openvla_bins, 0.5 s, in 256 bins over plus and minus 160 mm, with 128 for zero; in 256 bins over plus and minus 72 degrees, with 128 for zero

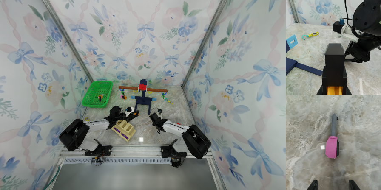R 147 250 903, 12 8 99, 98 12 -13, 38. L -55 170 806, 95 -6 32, 25 76 -60, 21. Camera 898, 0 -63 -78

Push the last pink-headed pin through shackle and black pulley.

127 127 127 128 128 127 108 128 128 128 128 128 128 32
